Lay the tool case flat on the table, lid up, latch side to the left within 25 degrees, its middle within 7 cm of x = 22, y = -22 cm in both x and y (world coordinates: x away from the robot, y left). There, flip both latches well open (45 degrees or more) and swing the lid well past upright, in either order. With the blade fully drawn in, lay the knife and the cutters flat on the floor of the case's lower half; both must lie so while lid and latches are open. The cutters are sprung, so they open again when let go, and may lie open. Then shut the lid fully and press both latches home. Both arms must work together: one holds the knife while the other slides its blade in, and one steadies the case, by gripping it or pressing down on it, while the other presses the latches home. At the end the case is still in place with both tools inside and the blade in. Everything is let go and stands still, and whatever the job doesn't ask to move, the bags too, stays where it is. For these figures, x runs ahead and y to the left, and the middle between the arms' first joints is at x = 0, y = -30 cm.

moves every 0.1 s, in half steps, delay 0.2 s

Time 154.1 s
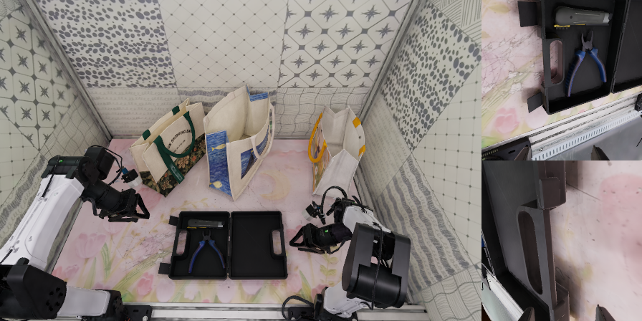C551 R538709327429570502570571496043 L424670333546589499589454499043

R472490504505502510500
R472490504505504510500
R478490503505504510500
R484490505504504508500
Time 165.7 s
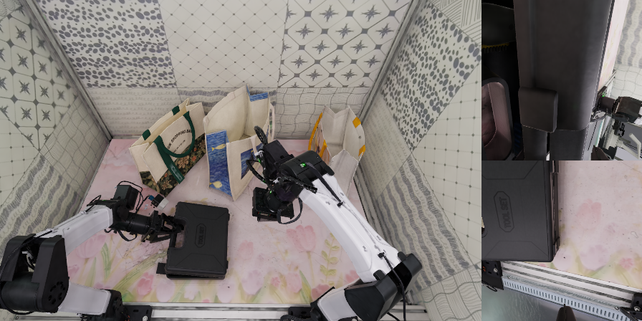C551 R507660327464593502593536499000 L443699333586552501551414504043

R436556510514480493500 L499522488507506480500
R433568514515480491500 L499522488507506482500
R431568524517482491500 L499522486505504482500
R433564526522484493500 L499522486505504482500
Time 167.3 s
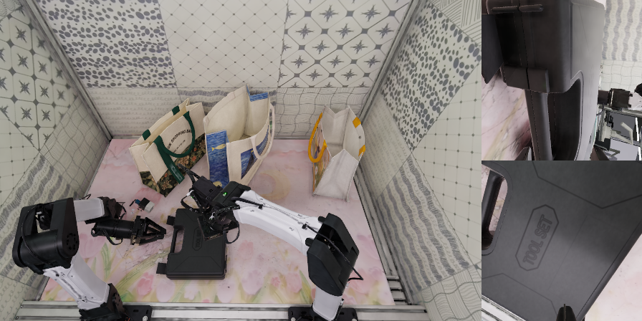C551 R471692330473596508587521544000 L429704335592538503539408496043

R477512515514494499500 L494492472490506499500
R477508513514494499500 L494494474490506499500
R479508513512496499500 L495494476488506497500
R479510513512496499500 L495494478488504497500
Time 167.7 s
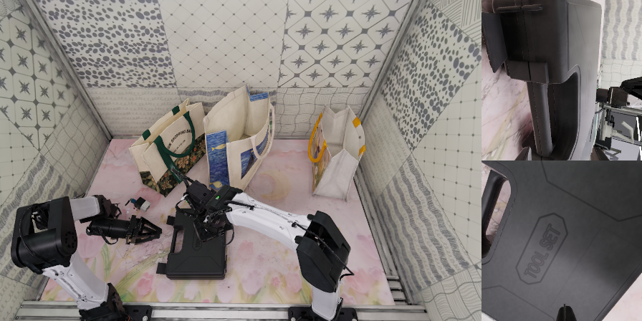C551 R469694330474596509586519547000 L427703335592539503539408496043

R479510513510496499500 L497492476488504497500
R485504513510498499500 L501494476488504499500
R489500511510498499500 L503494478490504499500
R491498511510500499500 L505496478490504499500
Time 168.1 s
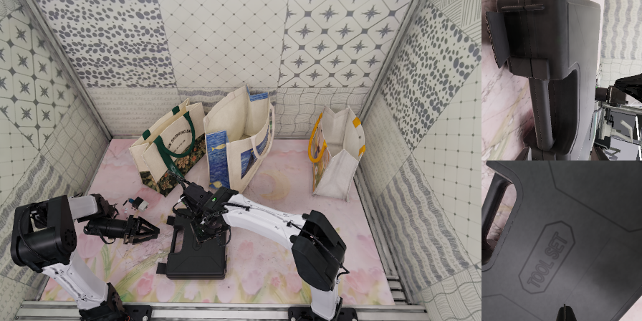C551 R467696331474596510585518550000 L426702335592538503538408496043

R493498508508500500500 L505496480490504499500
R493498508508500500500 L505496480490504499500
R493498508508500500500 L505496480490504499500
R494498508506500500500 L505496482492504498500
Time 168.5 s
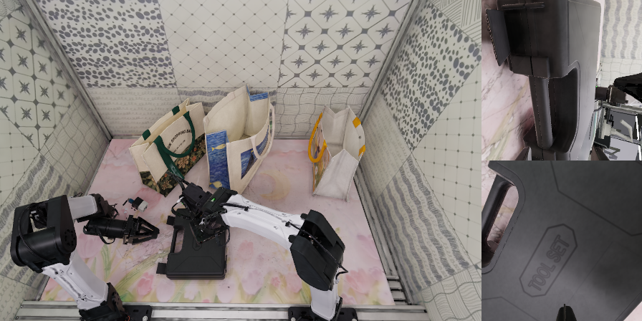C551 R467696331474596511585517550000 L426702334592539502539408497043

R496500506 L503498486494502498500
R498500504 L503498490
L502500494
L502502496
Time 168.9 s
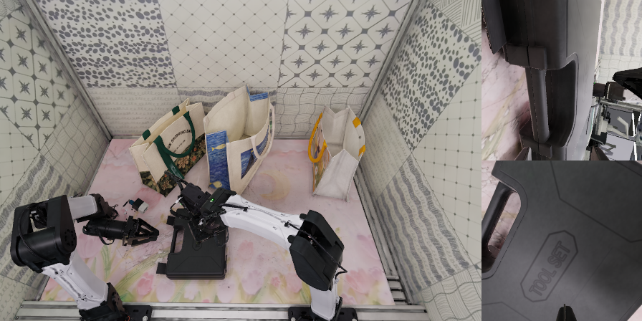C551 R466696332474596514585516551000 L426702333592538500538408499043

L502502496
hold
hold
hold
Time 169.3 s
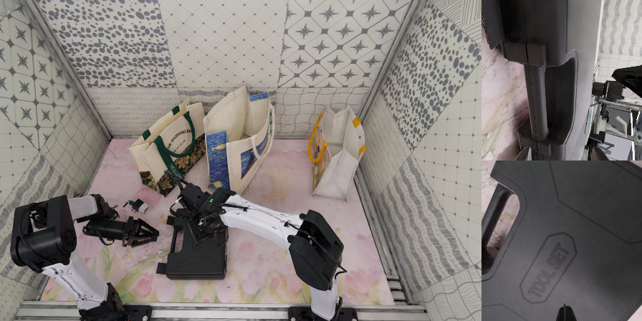C551 R466696332474596514585516551000 L426702332593538499538407500043

hold
R502526498 L493510482503508512460
R502550498 L484518463503516522460
R504566498 L477524449506522532479
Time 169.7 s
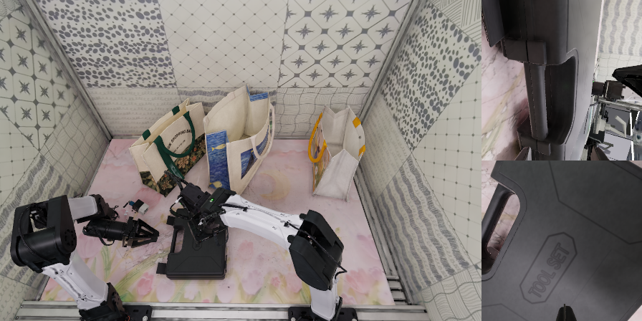C551 R465696332473595514585516551000 L426703330592539497540408500011

R508572496 L473526444508524538500
R504558498 L475526443508524538500
R502542500 L475526449506522536500
R502530500 L475526459506520532500
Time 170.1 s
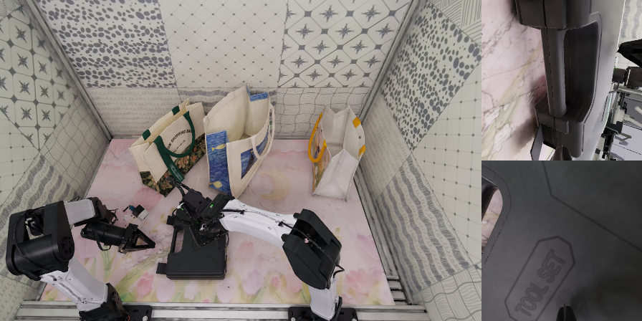C551 R466705332475596514585515551000 L424705323585552490552415493000

R504528498 L481520477505514522500
R508532496 L483518483505512518500
R508536496 L485516487507510516500
R508538496 L487514485507510516500
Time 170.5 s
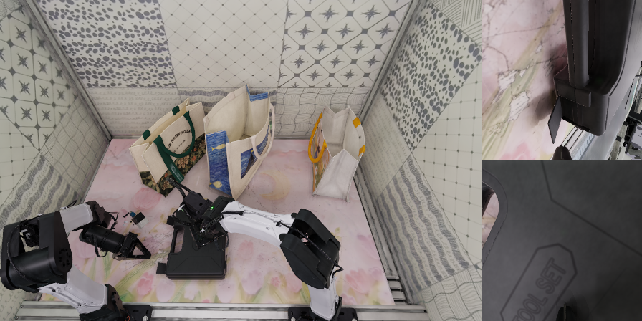C551 R465705332473595515585516551000 L421708317577562483561421489000

R510542495 L487512487509510515500
R510544495 L487512489507510516500
R510548493 L487512491507508516500
R510550493498500494500 L490512493507508514500
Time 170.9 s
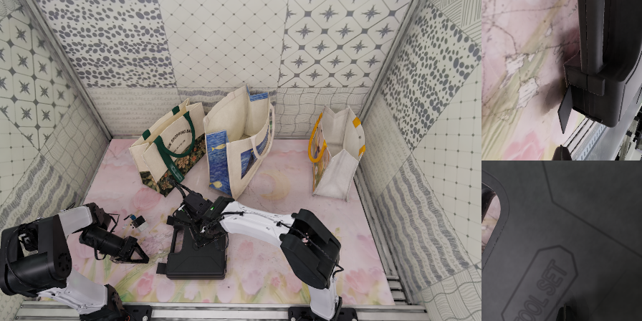C551 R465705332472595515584517551000 L420709314572567481565425485000

R512550493498500494500 L492508496507504510500
R512550493498500494500 L494506502506504508500
R512550493496500492500 L494504504506502506500
R512550493496500492500 L496504506506502504500
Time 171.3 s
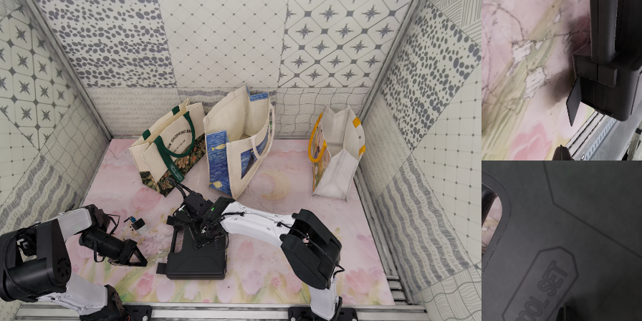C551 R465705333471594516584517551000 L419710312570569480567428484000

R512550493496500492500 L496504508506502504500
R514550493496500492500 L498504508506502504500
R513550491496500492500 L498502506
R515550491495500490500 L498502504
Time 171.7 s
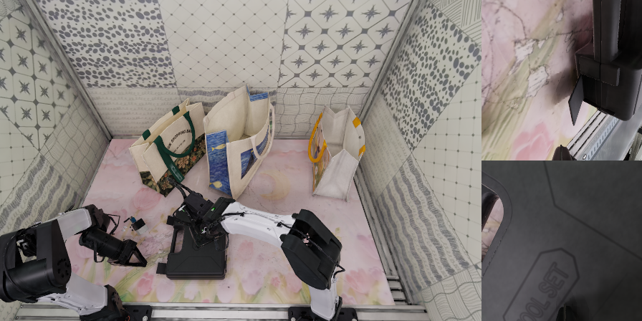C551 R464705333471594516584517551000 L418711313569570480568429483000

R515550491495500490500
R515550491495500490500
R515550491495500490500
R515550491495500490500
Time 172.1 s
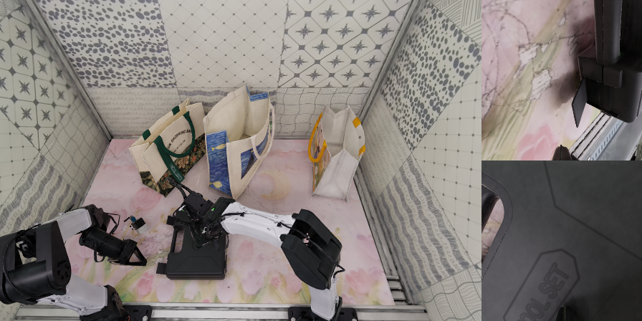C551 R464705333471594516584517551000 L418711313568571482568430481000

R515550491495500490500 L506516500
R515550491495500490500 L510532497498498498500
R515550491495500490500 L514546497
R515550491495500490500 L514554503496496498500
R515550491495500490500 L511538509
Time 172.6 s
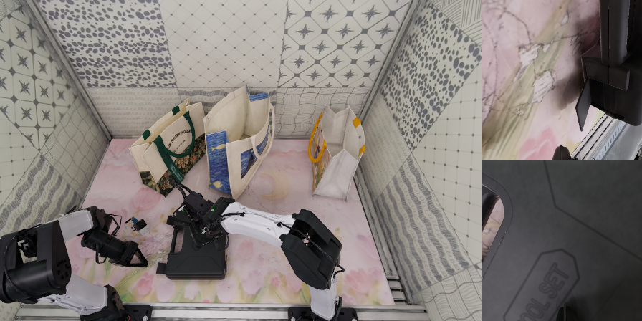C551 R464705333471594516584517551000 L419714312567571480568430480000

R515550491495500490500 L505522514500494498500
R515550491495500490500 L519506513500492498500
R515550491495500490500 L535500510498494496500
R515550491495500490500 L545492507498494496500
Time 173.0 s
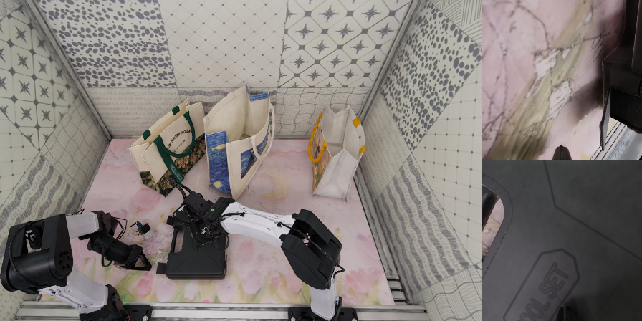C551 R464705333471594516584517551000 L420719312566572480569431479000

R515550491495500490500 L545482511500490496500
R515550491495500490500 L539470516500488496500
R515550491495500490500 L535464514498488494500
R515550491495500490500 L533462512496488494500
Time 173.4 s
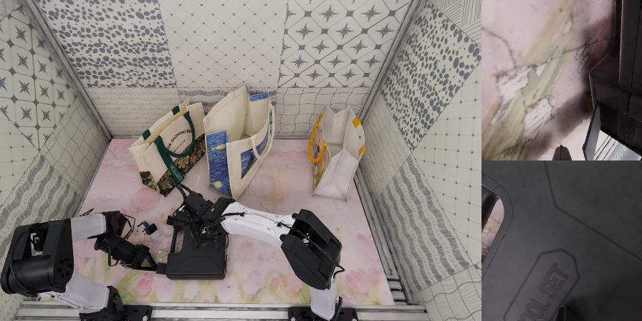C551 R464705333471594516584517551000 L426718312565573479569432477000

R515550491495500490500 L535456512496488492500
R515550491495500490500 L518458505495490490500
R515550491495500490500 L500462496495490490500
R515550491495500490500 L496472494493492490500
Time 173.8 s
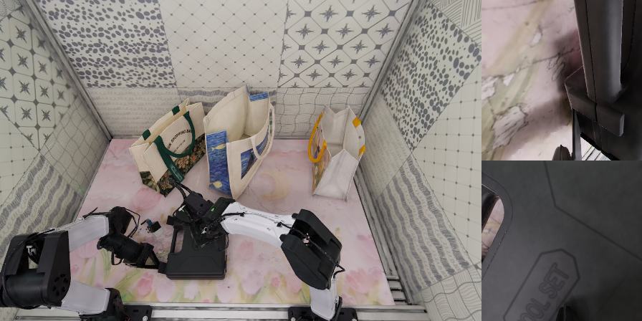C551 R464705333471594516584517551000 L429715312564574480571433478000

R515550491495500490500 L498478498495494490500
R515550491495500490500 L512482501500496492500
R515550491493500490500 L520484507500496492500
R515550491494500492500 L529486508500496492500
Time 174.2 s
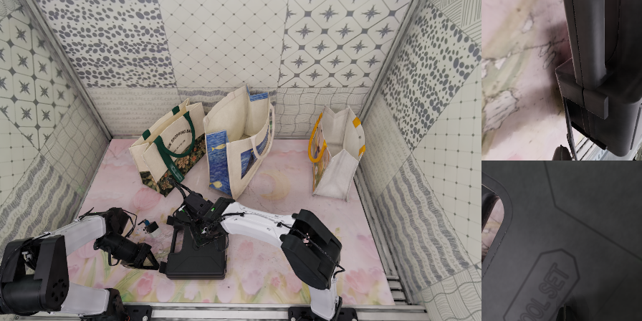C551 R464705333471594516584517551000 L428713310566573479570431481000

R515550491495500490500 L535488508500496494500
R515550491495500490500 L535490510500494492500
R515550491493500490500 L533490510500492492500
R515550491496500492500 L529490510499490490500
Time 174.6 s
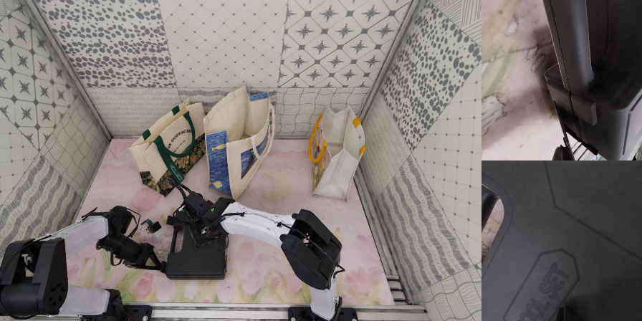C551 R464705333471594516584517551000 L431712310564573478570432479000

R515550491495500490500 L529490510499490490500
R515550491493500490500 L531490510499490490500
R515550491493500490500 L531490510499492490500
R515550491495500490500 L525490511499492490500
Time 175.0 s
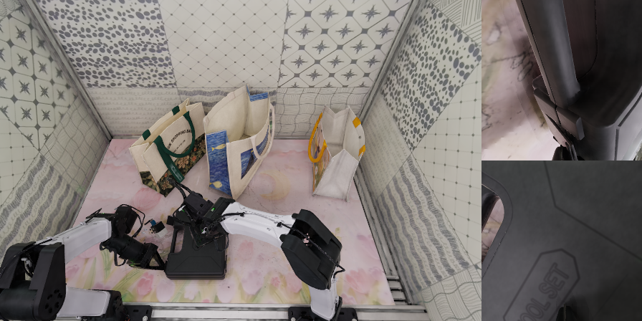C551 R464705333471594516584517551000 L434713310565573479571432480000

R515550491495500490500 L519488511499492490500
R515550491493500490500 L519488511501494490500
R515550491493500490500 L519488511501496488500
R515548491496500492500 L519488511503496488500
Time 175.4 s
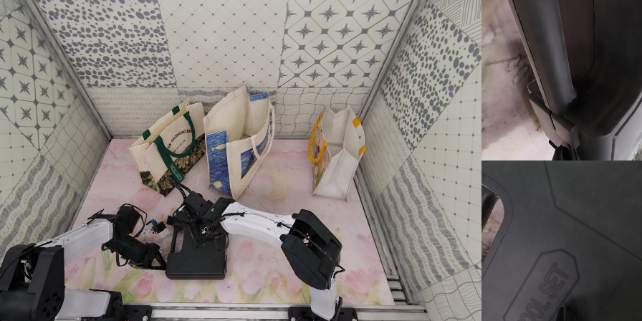C551 R464705333471594516584517551000 L435713310564574479572433482000

R515550491493500490500 L519488511503496488500
R515550491493500490500 L519488511503496488500
R515550491495500490500 L519488511503498488500
R515550491493500490500 L519488511503498488500
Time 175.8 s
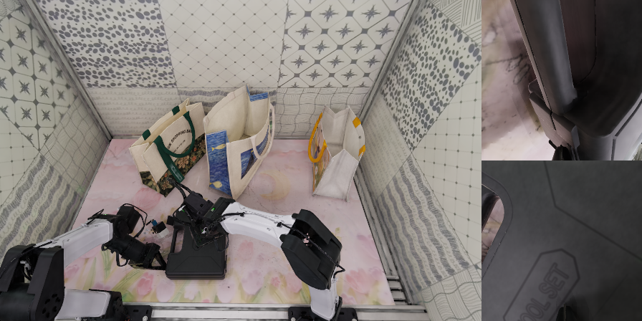C551 R464705333471594516584517551000 L435713310564574480572433483000

R515550491493500490500 L519488511503498488500
R515550491493500490500 L489486511503498488500
R515550491493500490500 L461482512503498488500
R515550491495500490500 L446482527515506489500
R515550491495500490500 L440484538526518492500
